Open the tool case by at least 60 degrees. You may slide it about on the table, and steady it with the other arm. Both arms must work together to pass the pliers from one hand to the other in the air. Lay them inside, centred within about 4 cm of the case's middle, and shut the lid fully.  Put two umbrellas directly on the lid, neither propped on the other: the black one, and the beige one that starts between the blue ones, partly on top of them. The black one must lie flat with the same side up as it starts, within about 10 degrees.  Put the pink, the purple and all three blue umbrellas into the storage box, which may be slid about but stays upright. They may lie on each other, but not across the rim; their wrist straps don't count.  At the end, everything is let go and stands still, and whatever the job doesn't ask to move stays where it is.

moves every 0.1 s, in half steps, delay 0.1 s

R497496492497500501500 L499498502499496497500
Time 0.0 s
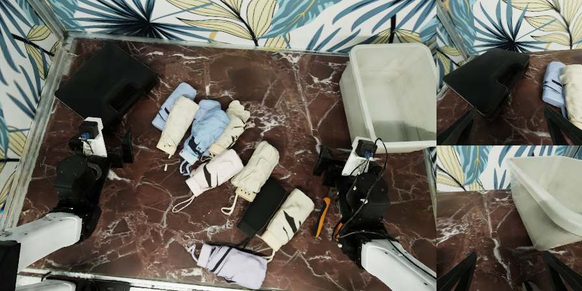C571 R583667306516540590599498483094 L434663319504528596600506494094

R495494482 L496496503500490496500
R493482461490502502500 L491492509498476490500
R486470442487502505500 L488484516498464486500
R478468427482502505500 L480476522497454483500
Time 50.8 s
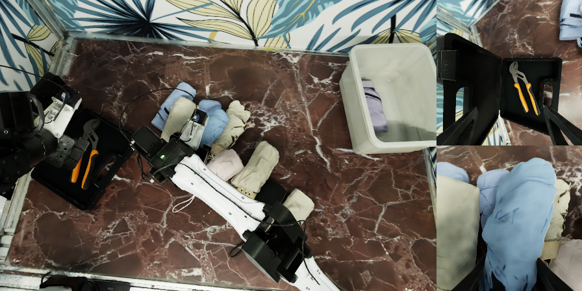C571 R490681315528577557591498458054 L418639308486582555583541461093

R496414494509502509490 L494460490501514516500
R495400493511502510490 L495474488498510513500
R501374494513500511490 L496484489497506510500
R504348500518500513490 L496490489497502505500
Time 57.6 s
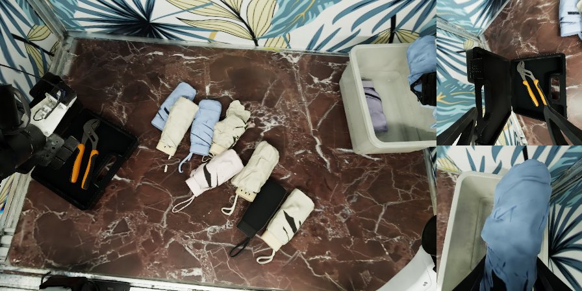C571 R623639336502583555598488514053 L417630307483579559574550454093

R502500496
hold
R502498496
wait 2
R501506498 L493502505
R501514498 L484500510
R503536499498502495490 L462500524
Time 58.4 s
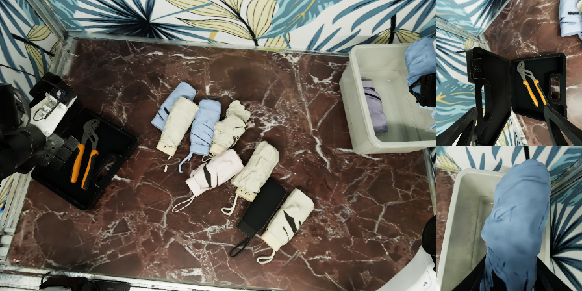C571 R623641336502584554598489514053 L417630307483579559574550454093

R505544504502502492490 L444504537
R507548508503502488490 L438512545
R510544516507502486490 L444520546
R512540521511500483490 L463522535495506497460
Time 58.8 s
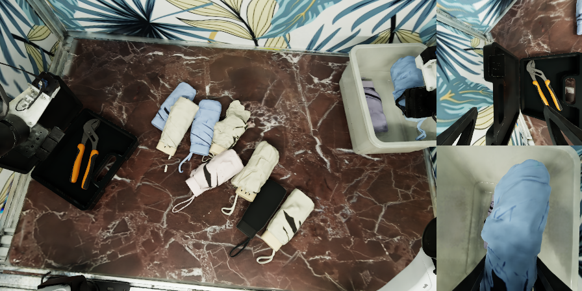C571 R622655334501588548598490515053 L408629312481578559574551457093

R515538523512500484490 L476522526497506496460
R518538522512500484490 L496526513496506494460
R522538524512502484490 L509530504496504494466
R523544525512500486490 L518540495495502493475
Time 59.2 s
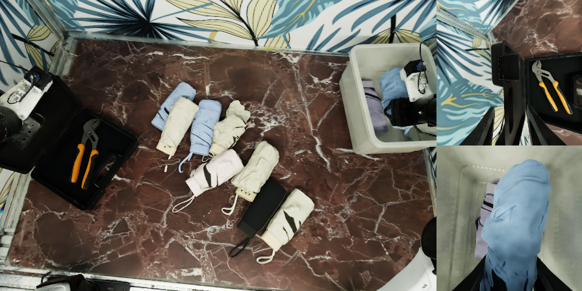C571 R623667334505588547598487514053 L404630315482578560574551456037

R524554523509500487490 L523548489492502494492
R524564523506500487490 L537554476492500494500
R526578519503500488490 L549550468495500496500
R523578516500500491490 L555552460501496503500
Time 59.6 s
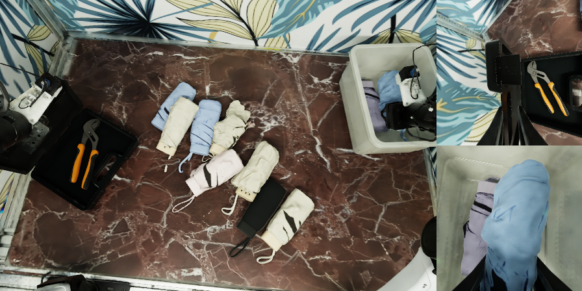C571 R624672336508586551598483513053 L407634314484579559573550454021

R520570510498500495490 L556554458505494509500
R517546506 L550560462511492519500
R515544501 L543562468517490524500
R511544496493500496517 L531566473521486530500
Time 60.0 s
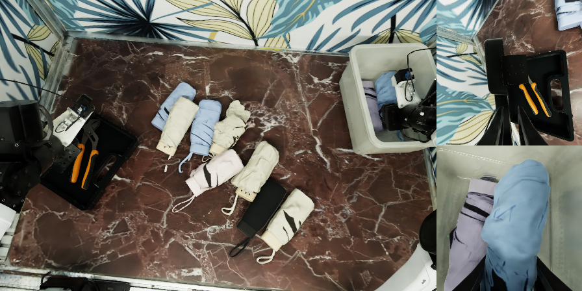C571 R626677338510584554597480513053 L421643306483577561568554451021

R510544494493500496517 L524562478526484533500
R506530492492500498515 L514560485529482536500
R496520485489500504500 L511558487532482536500
R486490480488502507500 L501550494531482533500
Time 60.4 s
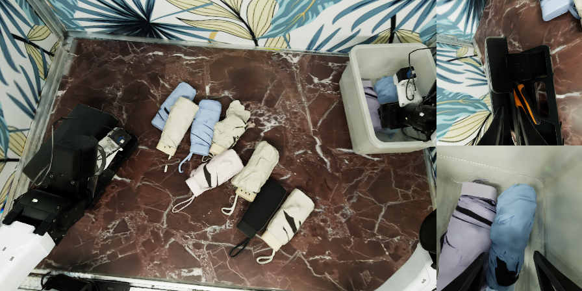C571 R627677340512582556597478512068 L430656301473569567557568453021

R478462476488502510500 L495546497531482528500
R474440476489504513500 L490540502526482524500
R469416478491504513500 L487534503524484519500
R464390482497504514500 L485528504523484516500
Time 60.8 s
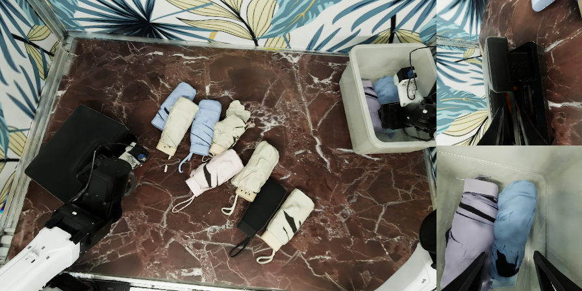C571 R626675338510585552597481512068 L433666299464558573547579460021

R459372484500502513500 L486526502522486515500
R461392483501502512500 L485518499516488512500
R456398481500498513500 L485512499513488511500
R450406475497494516500 L485506499512490508500
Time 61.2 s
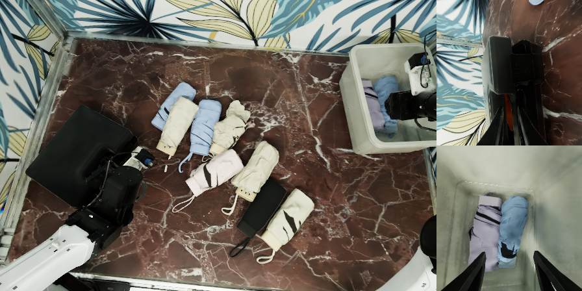C571 R624662339508584553598484511068 L433670299459551576543584467021

R443400474496492518500 L484512497509490509500
R452414476497492514500 L483514494505492509500
R442420474497486516500 L487512489503492508500
R432424466493480519500 L490508488501494507500
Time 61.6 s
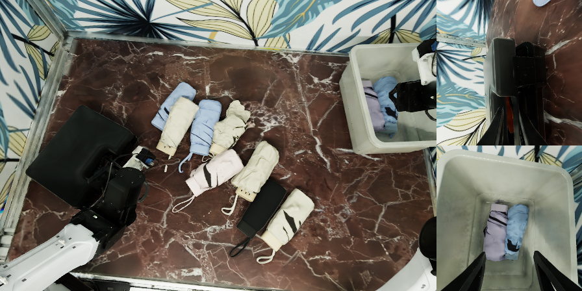C571 R620651339503584554598488514068 L433671300458547577543586471021

R428418469496476518500 L494508486501494507500
R416432467495468515525 L503510479499494506500
R404462460489462513525 L513512473500492504500
R392484452487456509514 L518506469494490499500
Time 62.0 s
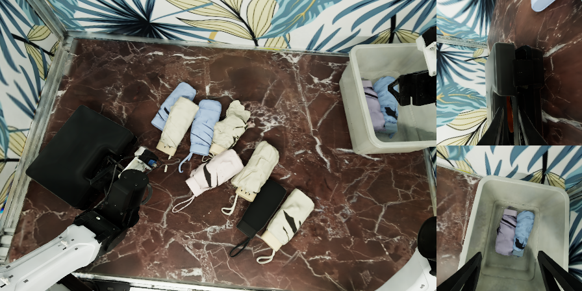C571 R614640338495583556597492521080 L435670299458546578542586472021

R389484450490454506500 L515496469491488496500
R390482448494452504500 L505478471485484486500
R393478445495452502500 L496466467477482478500
R396474449497452501500 L488464465470482470500
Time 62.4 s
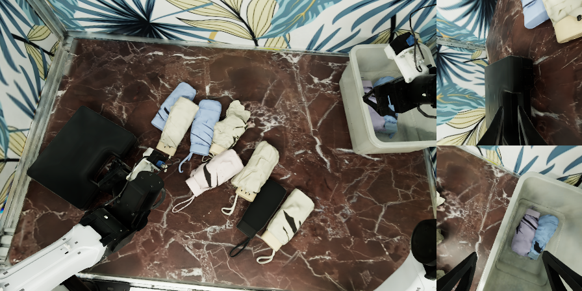C571 R598642334481586548590496544093 L442666298460549577548583471021

R396478449497454501500 L484474461463484466500
R396482444497454501500 L473492455457486465540
R399484443496454500500 L465504454452488465540
R400484444496452500500 L462510455452492461540
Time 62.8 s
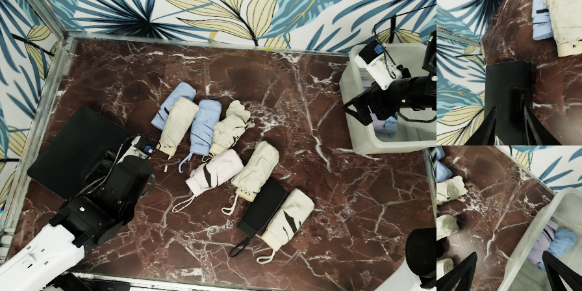C571 R584642330472587542578495562093 L442655297467563570565569469049

R402484445496452500500 L464510456455494460534
R403492439495452502500 L468510457457498456525
R405494435493452501500 L474508458457502456509
R407494434493452501500 L479506461459504457500
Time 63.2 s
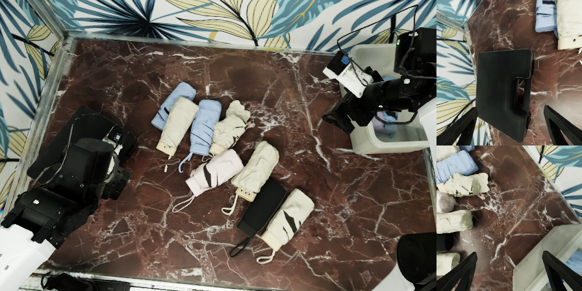C571 R570644326465587534561494579093 L434652295479579558581548465093

R408494437495452502500 L485504462461506456500
R410498434495452502500 L496508462466506465500
R411500432493452501500 L502514465471508472500
R413498433493452501500 L511522470475508483500
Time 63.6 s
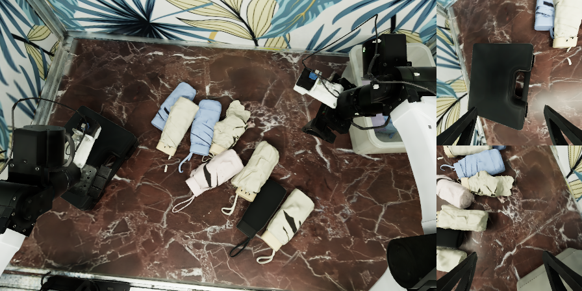C571 R556647321460588524542494591093 L429648293493587549589528463093

R413496433493452501500 L509526473478508489500
R414502431491452500500 L505524480483504494500
R415510432489454499500 L502520483487502496500
R417516433487454498500 L500518487487500498500
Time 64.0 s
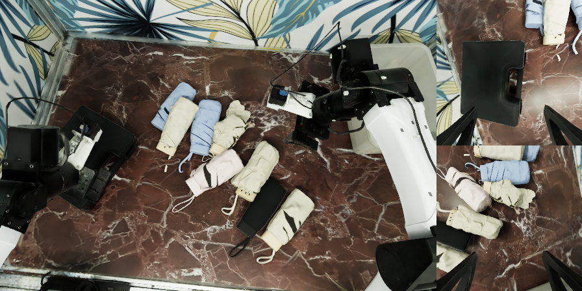C571 R543648316457589516519491598093 L431649291500589545589521459093

R419522433485454499500 L498518486487500498500
R421530434483454498500 L497516487489500499500
R422530437484454497500 L497510492494500499500
R421524439486452497500 L500504496
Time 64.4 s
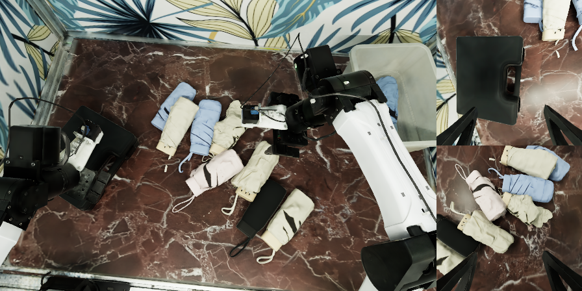C571 R531650310457590507499492600093 L431651290500591541589519458093

R423518440486452497500
R424518438487454496500
R427520435485454495500
R431524433483456494500
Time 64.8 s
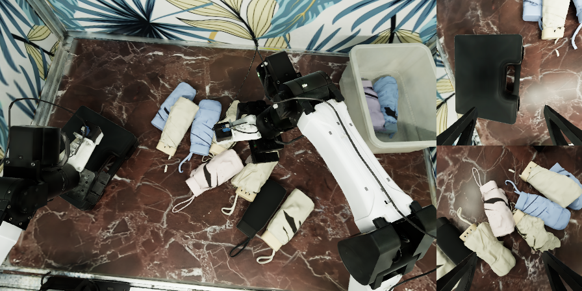C571 R518654306458591497475492597093 L430651289500591540589518458093

R433526436484456492500
R445536440484466492500
R458540441484474492500
R476534448484482492500
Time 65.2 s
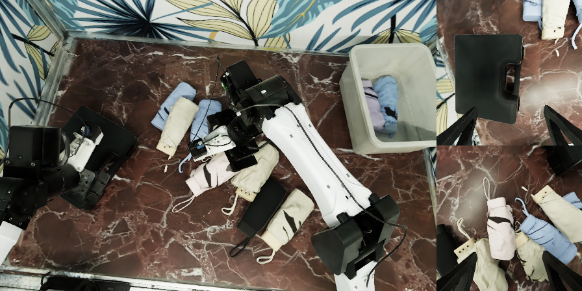C571 R503659300461591487454493588093 L430651289500591540589518458093

R485534457486490493500
R492538462484494492500
R493540465486496493500
R494536468486498493500
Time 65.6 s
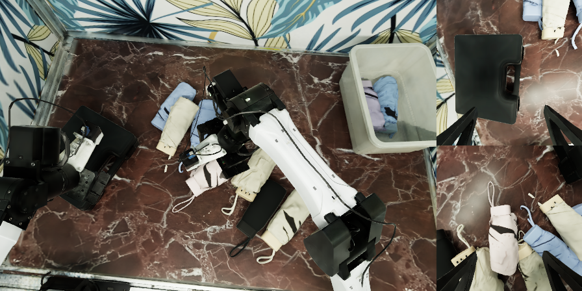C571 R499663297462591484449494586093 L430651289500591540589518458093

R494532468486498493500
R497526470486500493500
R498526468486500493500
R499530466484500492500
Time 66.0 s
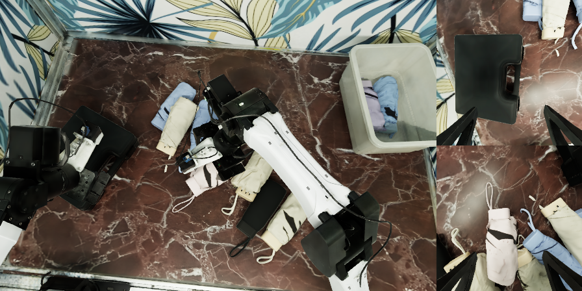C571 R497666297462591484448493585093 L430651289500591540589518458093

R499528466484500492500
R501524467486502493500
R504520469484502492500
R509516469484502492500
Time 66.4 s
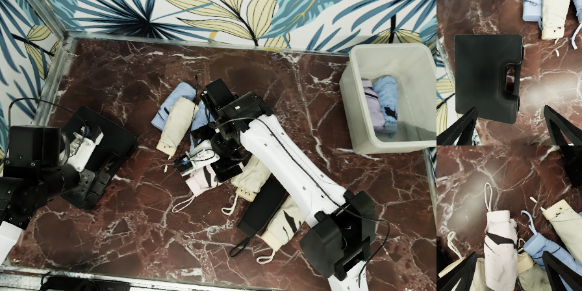C571 R496668297462591484447493585093 L430651289500591540589518458093

R507506472486502493500
R507506472486500493500
R507506472486500493500
R506506474487500494500
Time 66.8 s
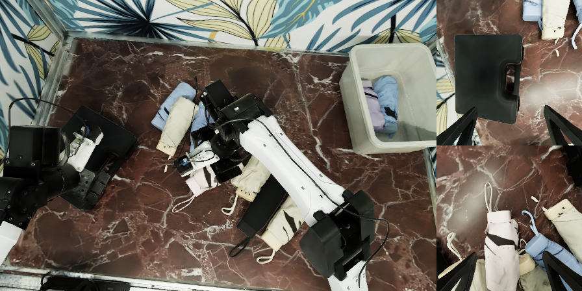C571 R496669296462591483448495585093 L430651289500591540589518458093

R505504480491500496500
R503498486495500497500
R502498492
R502498496
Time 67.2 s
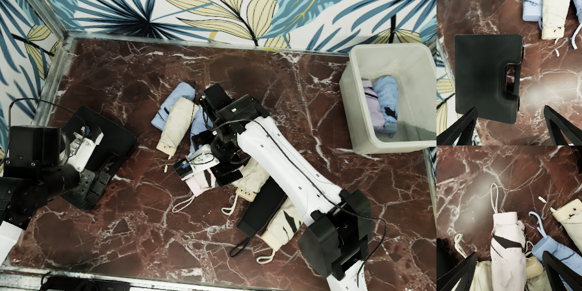C571 R497670293465591479448500585093 L430651289500591540589518458093

hold
hold
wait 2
R489504495499500502494
R480510486499498502494
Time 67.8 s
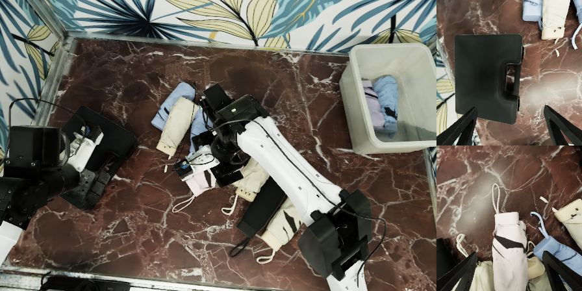C571 R497670293465591478448500585092 L430651289500591540589518458093

R475530483
R476548481
R485560490
R489562504
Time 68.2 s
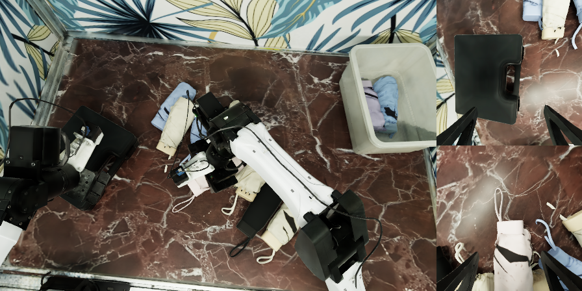C571 R494675289466591476446502584088 L430651289500591540589518458093

R492560512505502503500
R491560513505502503500
R495552511
R496544509
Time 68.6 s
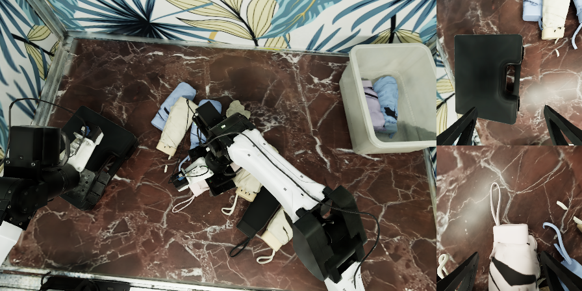C571 R494683289466591477447502585088 L430651289500591540589518458093

R498528508
R499518506
R500514504
R502514501
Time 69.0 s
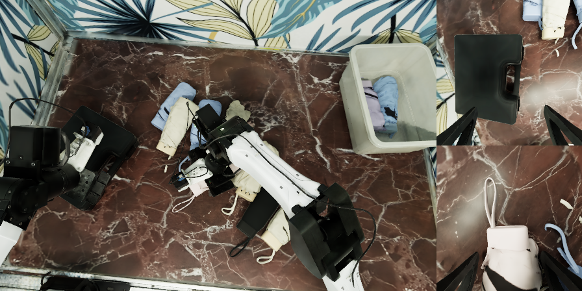C571 R493686290465591478447500585088 L430651289500591540589518458093

R504512502500500500460
R504512500500500500460
R502510501500500500460
R501506503500500500460
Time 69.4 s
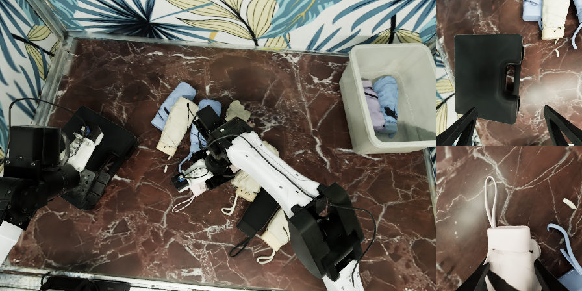C571 R493687289465591477447501585044 L430651289500591540589518458093

R501504503500500500460
R503504504501500498469
R503490504501500498469 L506500505
R501476503501500498469 L513502511498500499500
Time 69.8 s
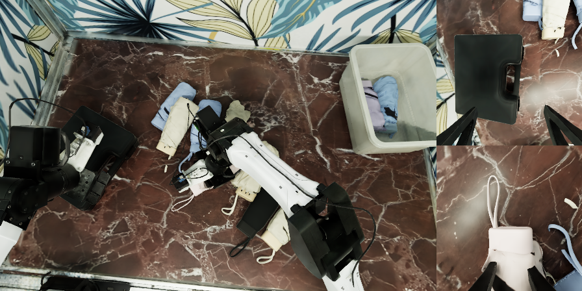C571 R493687289465591477447501585031 L430651289500591540589518458093

R501446503 L527504522497500496500
R500416504 L540500533498500495500
R500406504 L540490537501500494500
R510394507504504502490 L546484547504498493500
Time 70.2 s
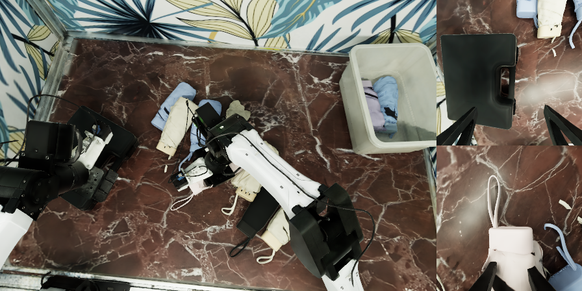C571 R493683290465591477447501585031 L434655291502593535588515455093

R521390503504508502490 L552486552504498491500
R523400503504508502490 L545488544504498493500
R536396513507516504490 L548490548502496492500
R551388523512524508490 L553488551501496489500
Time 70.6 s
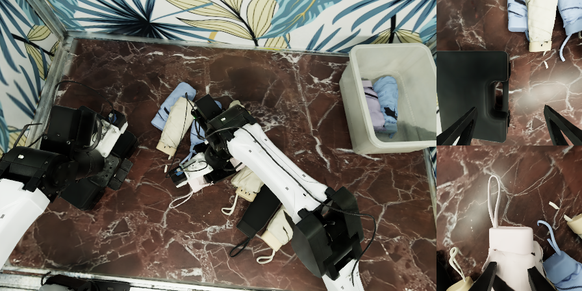C571 R494676290466591475448504585031 L441655297505594534588512454093

R565384532515532510490 L567488559501498489500
R574388534514538512490 L570494561499498488500
R574398536516540512490 L574494559499498488500
R569410536514538512490 L574494559497498487500
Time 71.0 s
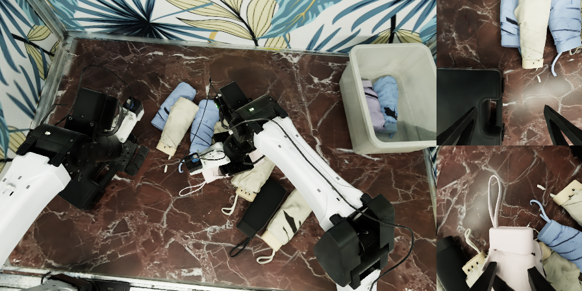C571 R503668293463591481460503592031 L449656304507594533588510453093

R567416535514538512490 L573496556498500486500
R564414538516538512490 L572500553497500487500
R566412534516538512490 L565516545496498489500
R566408534518538513490 L564526542496498489500
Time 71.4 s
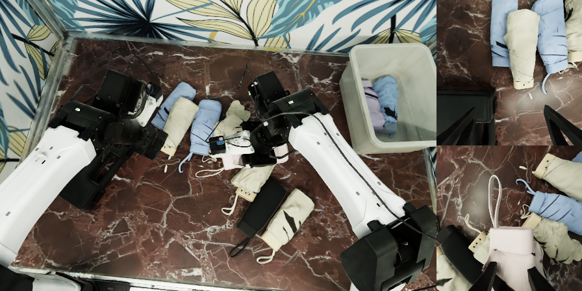C571 R517662299458591492482501598031 L461658314511595531588505452093

R566408534518538513490 L554538535497498492500
R566408534518538513490 L549544535501498494500
R566410534518540513490 L539532530504498493500
R566412533519538511490 L533520527505498494500
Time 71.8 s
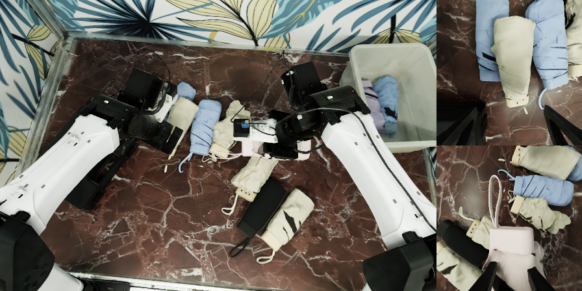C571 R529655304456590503501497600031 L468666319512595528588503452093

R566410533519538511490 L521504521505498494500
R566410533519538511490 L515498514503498495500
R566408533521538512490 L512496508
R567406535522538511490 L511496505
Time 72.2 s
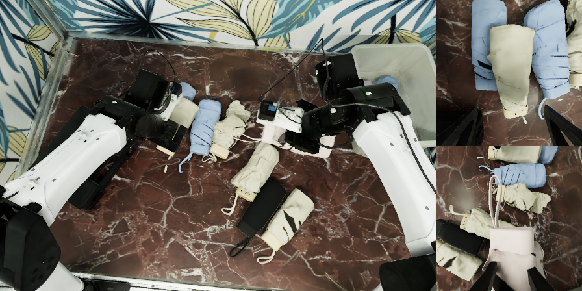C571 R541650309456589513521496598031 L470668321513595529588502452093

R566402537523538511490 L511498505
R566400539523538511490 L511498505
R568398542526538511490 L511496505
R568396542529538510490 L509494504
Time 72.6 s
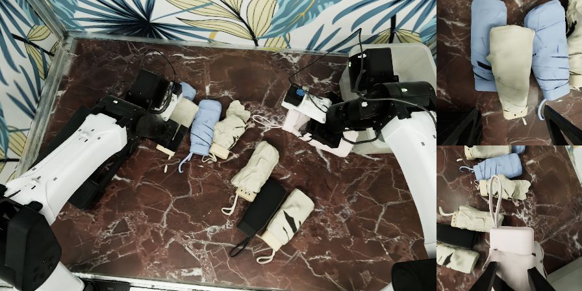C571 R552646314458588523541496591031 L470669321514595529588502453093

R570402543529538510490 L505494503
R572406544530540508490
R572410549530540508490
R575414552530540506490
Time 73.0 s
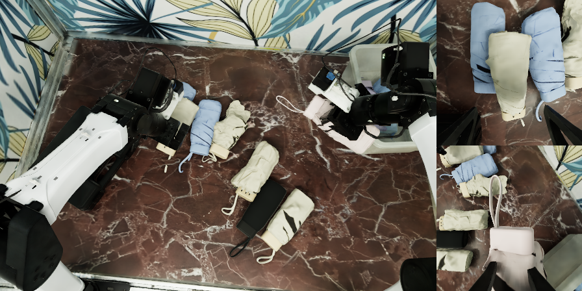C571 R564643319461586532558496581031 L471668322515594530588501453093

R577420556530540503490
R578428558530540503490
R582436560528540502490
R585446562524540501490
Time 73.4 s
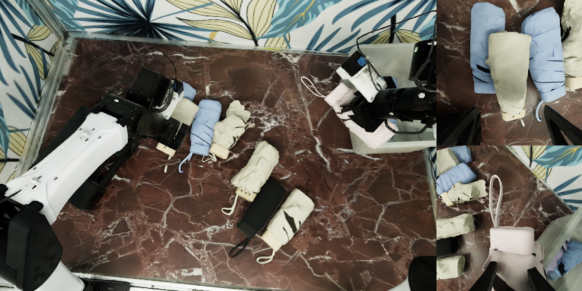C571 R574640324465584542571495570031 L471668322515594530588501453093

R588452566524542501490
R590456566523542498490
R591456565523542498490
R593450566523542498490
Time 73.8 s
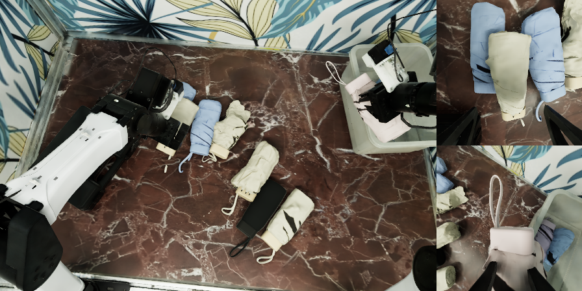C571 R587640331473582551585496553031 L471668322515594530588501453093

R594448566526544497490
R597446566524544496490
R594446562524544496490
R586444560524540496490
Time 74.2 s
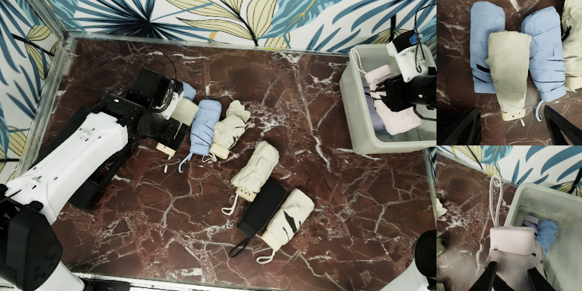C571 R598641337481581556593496537031 L471668322515594530588501453093

R572446549522534495490
R564444542523528494490
R557442539521524493490
R551440536522522491490
